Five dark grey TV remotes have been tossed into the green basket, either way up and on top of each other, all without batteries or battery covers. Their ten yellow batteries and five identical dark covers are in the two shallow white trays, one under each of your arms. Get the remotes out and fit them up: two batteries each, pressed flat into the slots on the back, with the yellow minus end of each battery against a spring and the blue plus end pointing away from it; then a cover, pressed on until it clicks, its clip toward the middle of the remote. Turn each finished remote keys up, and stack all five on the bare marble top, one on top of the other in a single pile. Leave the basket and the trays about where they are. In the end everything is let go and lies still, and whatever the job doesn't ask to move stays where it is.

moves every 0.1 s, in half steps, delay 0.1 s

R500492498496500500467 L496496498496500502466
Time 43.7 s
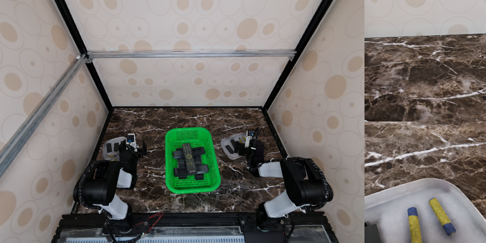C550 R594703381514546588599491489094 L436691375488517598599510510093

R498484498494498500467 L494492498492500501466
R496462496488496501482 L486478495484498503482
R494434502484496503500 L478466494476498504500
R492408499476494504500 L467460492463498507500
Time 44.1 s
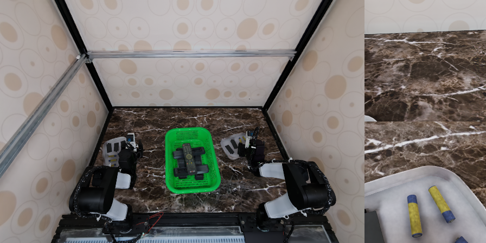C550 R593700380513551585599490491061 L435687374487520597599511511060

R491404489464492505500 L463468485449500506500
R490416473452492504500 L466488477435502505500
R491428461441492506500 L468504470428504503500
R492438451437492507500 L471510464424504498500
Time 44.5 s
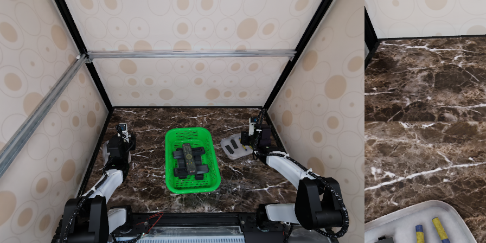C550 R592680383508561579600492496061 L427674375483535592598516512060

R492436445435492507500 L471506458424504494500
R492442445435494509500 L473494456428506491500
R490448443433494509500 L473492454431506489500
R490458441439494510500 L476494450433506485500
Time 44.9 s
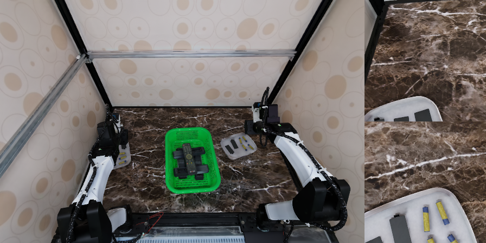C550 R590663381503577564600495501061 L419667373482559578598517509060

R492464441445496508500 L478490448435506481500
R494482443455498507500 L482486451441506480500
R498494452466500505500 L489488453447508478500
R499502460474500504500 L497494454455508481500
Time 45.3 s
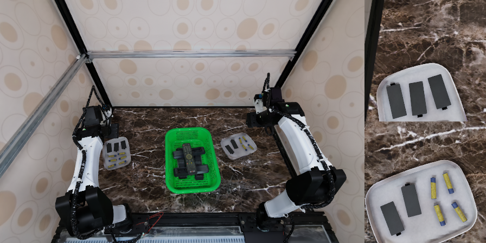C550 R589656377500588548600498504061 L413661370486578562599513506060

R500500472482500505500 L507502458465508483500
R501498484488502503500 L509500463471506484500
R503496490494502504500 L506496470475504486500
R502496494 L500490476479504486500
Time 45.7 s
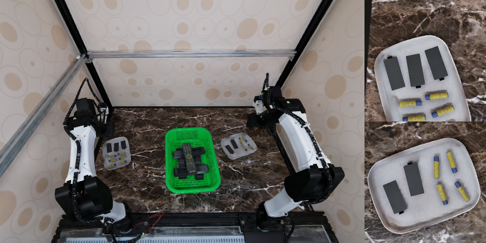C550 R589657374499591542600499504061 L412659367492586550600507504060

R502496496 L500490478483504489500
R502494496 L502492478485504489500
R500496498 L503490480485504489500
L503488484485504489500
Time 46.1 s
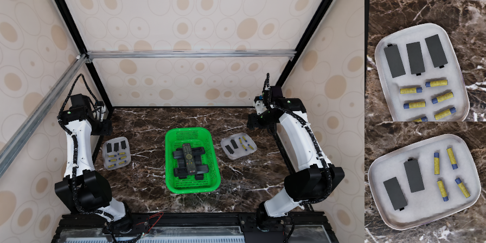C550 R589656374499591541600500504061 L410657365495589545600504503060

L505492486489502489500
L507498484491502491500
L511502485492502493500
L509500489494502494500
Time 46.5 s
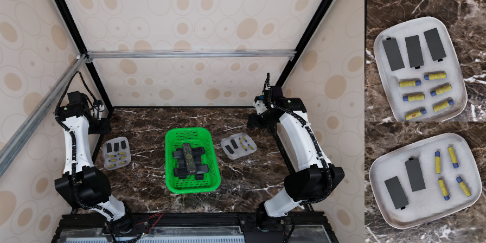C550 R589657374498591541600501503061 L410657365496591542600502503060

L507498492496502496500
L506498494496502496500
L506498496
L504500496
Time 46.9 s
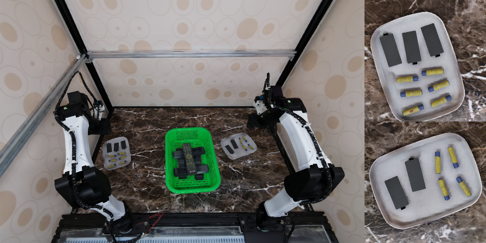C550 R589657374498591541600501503061 L410656364498591540600501503060

L502502498
hold
hold
hold
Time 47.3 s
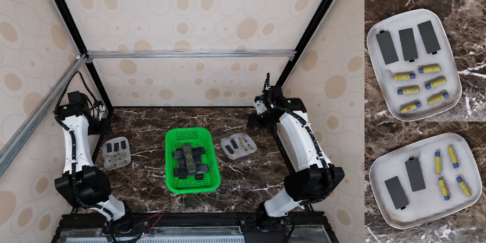C550 R589657374498591541600501503061 L411657364499592540600500502060

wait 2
L512502499
L524506498500500498500
L551516492496498496500
L573524487494496494500
L567518485496494496500
L565514485498490498500
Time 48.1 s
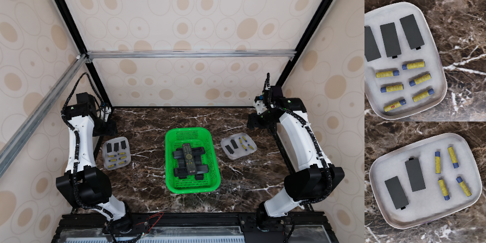C550 R589657374498591541600501503061 L421661363504593535600496499060

L563514485500486500500
L574522481498486500500
L557518486498488500500
L553516488500484500500
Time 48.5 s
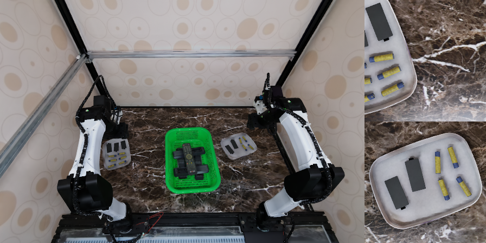C550 R589657374498591541600501503061 L433664361506594533600494499060

L557520488500484502500
L569524483498484502500
L555518486500486502500
L549516488502484502500
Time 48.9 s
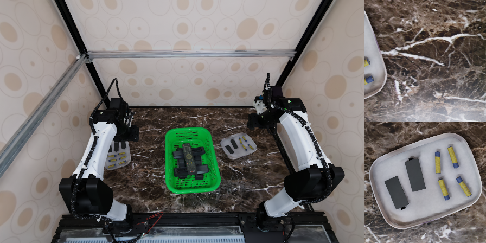C550 R589657374498591541600501503061 L445667359506595530600493500060

L553520488502482502500
L565524485500482504500
L553518488502486502500
L549520490502484502500
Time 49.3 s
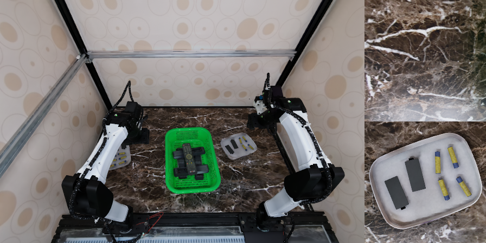C550 R589657374498591541600501503061 L457670357506595529600493502060

L553524490502482504500
L565530489500482506500
L553528490500486504500
L547534493500482506500
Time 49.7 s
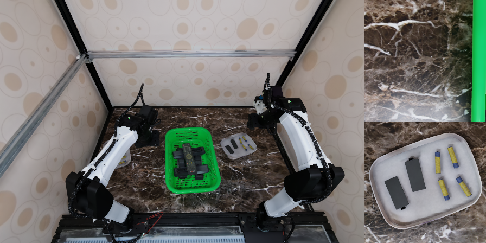C550 R589657374498591541600501503061 L468672355506595529600493504060

L551536492500482506500
L563538491502484506500
L551534492502486506500
L546532495504484506500
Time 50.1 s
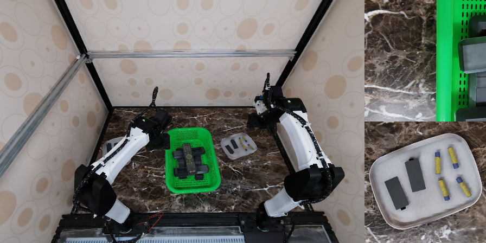C550 R589657374498591541600501503061 L479677354505596528600493506060

L550532496504482506500
L563536495504484506500
L550528496506486506500
L552520500508486505500
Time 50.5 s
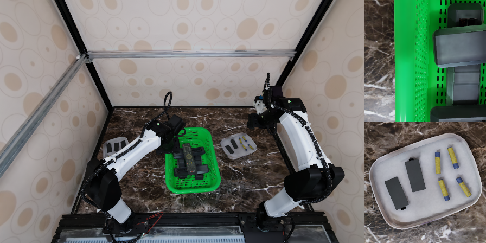C550 R589657374498591541600501503061 L489683351503596526600495509060

L558514502512484503500
L568516503512486503500
L556518502510488503500
L544516503510486503500
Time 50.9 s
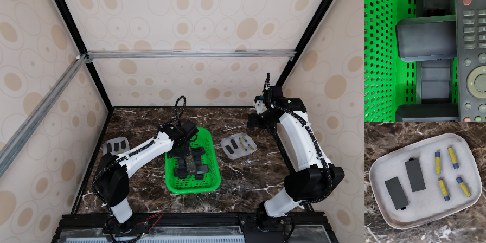C550 R589657374498591541600501503061 L500686350502596528599495510060

L534510504512486503500
L532506506512488503500
L528506504510490503500
L522506504510490503500
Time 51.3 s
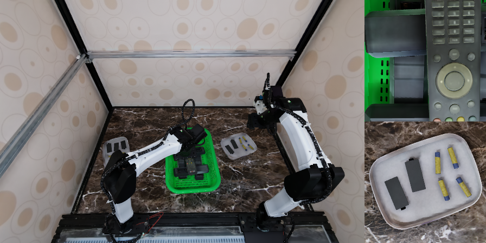C550 R589657374498591541600501503061 L507688349502595530599494513060

L516506505510490505500
L512506505508492505500
L512504505508492505500
L510504505508494505500
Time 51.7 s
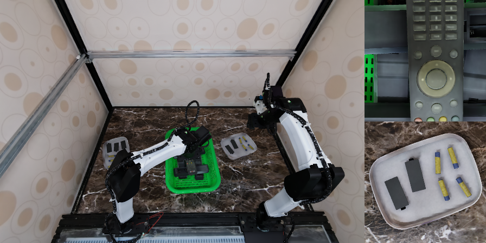C550 R589657374498591541600501503061 L510689349502595531599493514060

L512504505508494505500
L506504504508494505500
L502502504508494505500
L496502506508494507500
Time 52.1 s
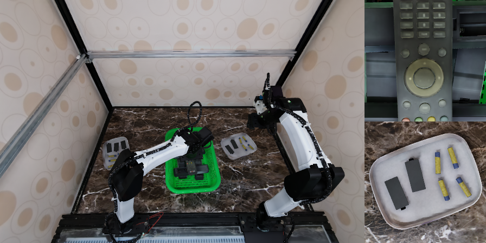C550 R589657374498591541600501503061 L512689349503595531599492515060

L494500506508494507500
L494500506508496507500
L494500504508496507500
L494502504506496504500
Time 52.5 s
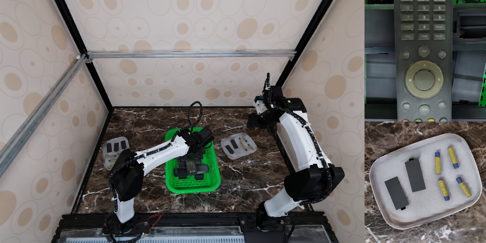C550 R589657374498591541600501503061 L512689349501594533599493516060

L496502502
L496504502
L496504500
L498504498
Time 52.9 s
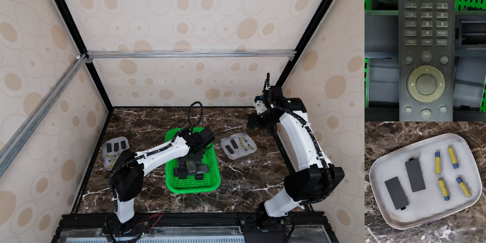C550 R589657374498591541600501503061 L512689350500594535598494517060

L498504498
L498504498
L498504496
L498504496
L498504498
L498504498
hold
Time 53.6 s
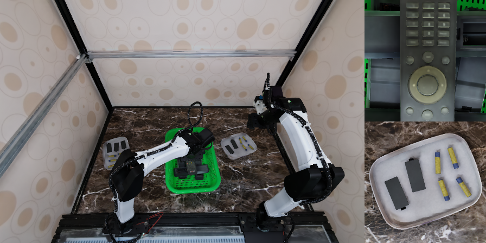C550 R589657374498591541600501503061 L512689350500594535598494517060

hold
hold
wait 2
L502510498500500500493
L504522498500500500493
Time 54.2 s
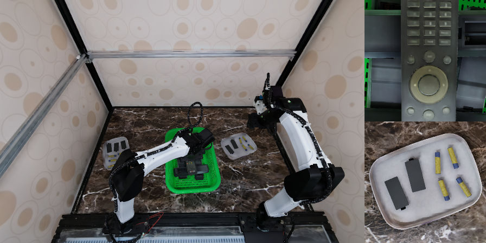C550 R589657374498591541600501503061 L511690350499594535598494517058

L506544496498500502500
L510554497
L512550497
L512542501500500500500
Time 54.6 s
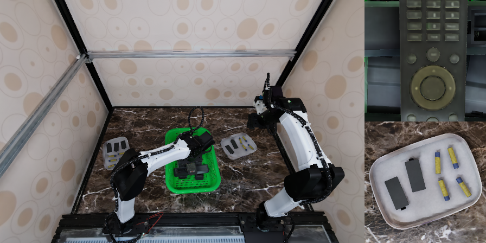C550 R589657374498591541600501503061 L511698349497594533599497516054

L512532503
L512528505500498500500
L508526503
L508518503
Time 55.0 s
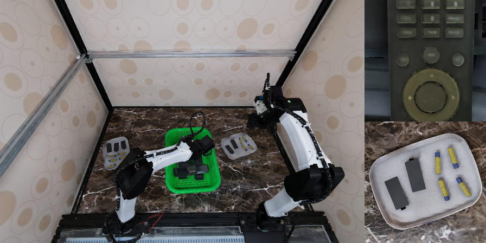C550 R589657374498591541600501503061 L512703349497595532599498516054

L506512500500498500500
L504512500
L502518500498498502500
L500520500
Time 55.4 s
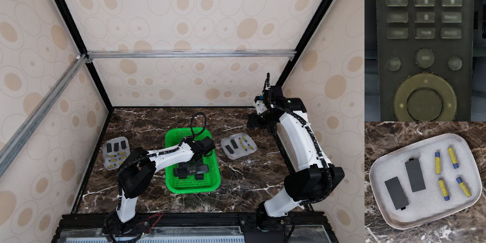C550 R589657374498591541600501503061 L513705349497595532599498516054

L500516500498498504500
L500512500
L500506500
hold
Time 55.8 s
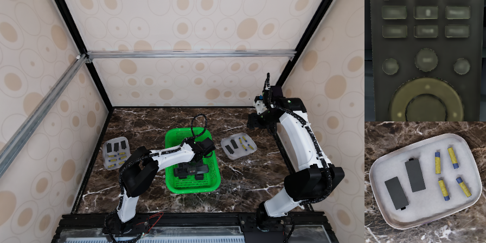C550 R589657374498591541600501503061 L513707349495595531599500516054

hold
hold
L502500500500498500460
L502500500500498500460
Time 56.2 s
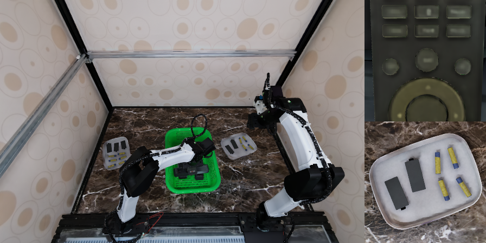C550 R589657374498591541600501503061 L513707349495595531599500517048

L502500500500500500460
L502500500500500500460
L502500500500500500460
hold
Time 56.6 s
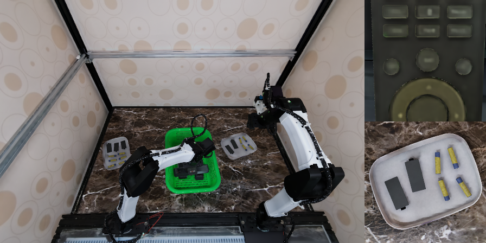C550 R589657374498591541600501503061 L513707349495595531599500517048

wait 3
R496500500502502502514 L502488500
R492500497504502506514 L502476500
R480500493509506517508 L500466500
R469502486514510525500 L500456500
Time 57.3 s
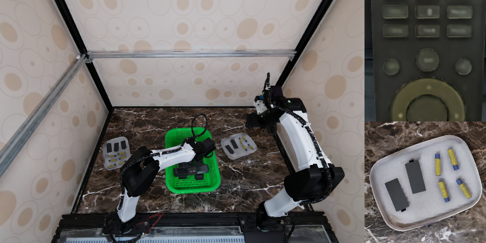C550 R588657374497591542600502502075 L513706349494595531599501517048

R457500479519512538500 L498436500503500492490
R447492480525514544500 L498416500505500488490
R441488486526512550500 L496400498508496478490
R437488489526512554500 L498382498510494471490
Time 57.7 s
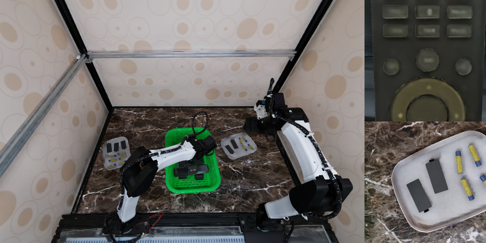C550 R584659369486586550598519496075 L513701349495595530599500517048

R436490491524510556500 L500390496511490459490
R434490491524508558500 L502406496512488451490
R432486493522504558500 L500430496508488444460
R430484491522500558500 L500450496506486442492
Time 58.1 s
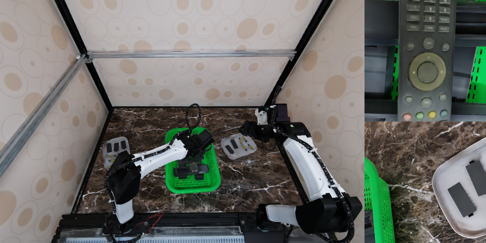C550 R576660366470575559590543492075 L513688347511593535596480521000

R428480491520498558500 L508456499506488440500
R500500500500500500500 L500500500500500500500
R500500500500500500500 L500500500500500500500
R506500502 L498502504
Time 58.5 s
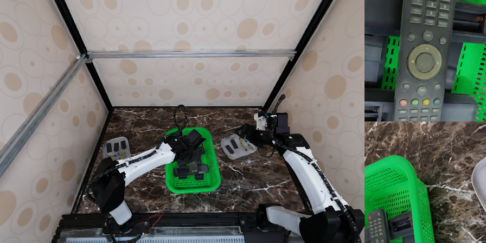C550 R572659366461568562584554493075 L513687347519591535592470526000

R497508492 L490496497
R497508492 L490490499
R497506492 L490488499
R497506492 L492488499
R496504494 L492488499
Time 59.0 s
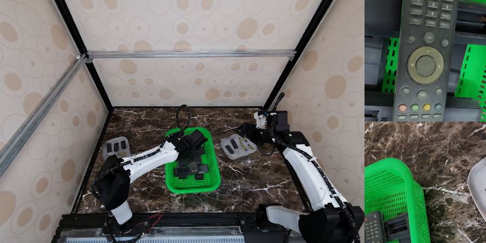C550 R572660365461569562584554493075 L512689347518592535592472526000

R498502496 L494486500
L496486500
L500490502
L502496502
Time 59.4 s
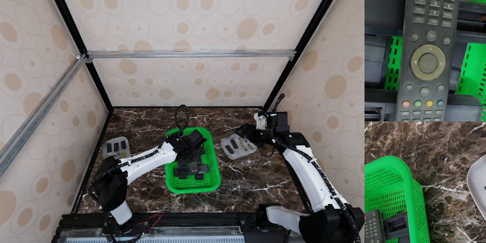C550 R572660365461569561584554492075 L512687346520591536592470526000

hold
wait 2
L500502500500502500540
L500502500500500500540
L500502500500500500540
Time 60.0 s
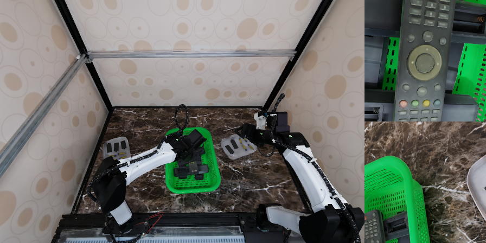C550 R572660365461569562584554493075 L512687346520591536592469525038

L500502500500500500515
L500502500500500500508
hold
hold
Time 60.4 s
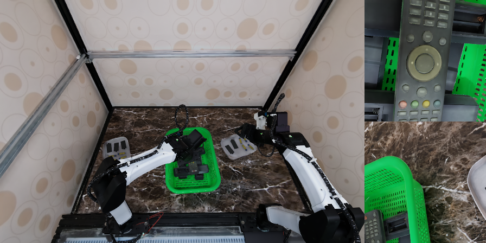C550 R572660365461568562584554493075 L512687346520591536592469525053

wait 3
L500506502500502504500
L502514504499502510500
L505532508501506520500
L509548515500510530500
L511558519501512536500
L511554517501512536500
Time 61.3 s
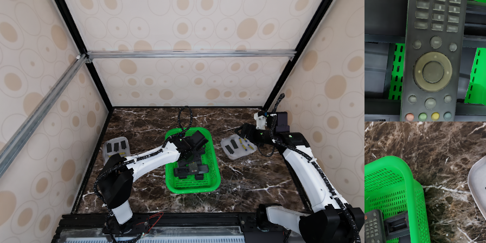C550 R572660365461568562584554493075 L513694348512593535595480522053

L505536512502510528500
L503528512502508522500
L499524510501504518500
L501524508499504516500
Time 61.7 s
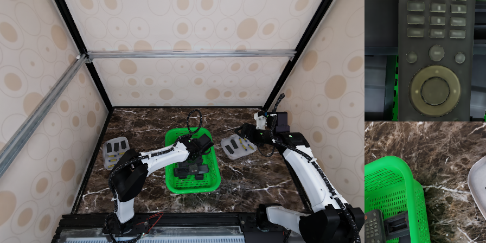C550 R572660365461568562584554493075 L514699349503594535598490518053

L502524504499504514500
L500520502497502512500
L502518502497502510500
L502520502497500510500
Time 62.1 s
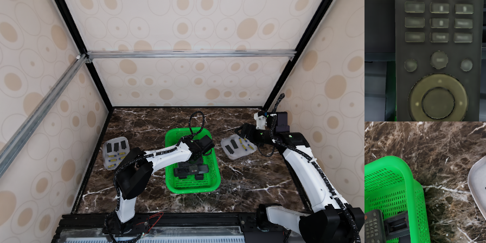C550 R572660365461568562584554493075 L514703350500594534598494517053

L502518502497500508500
L500516502499500508500
L500514500499500508500
L500512502499500508500
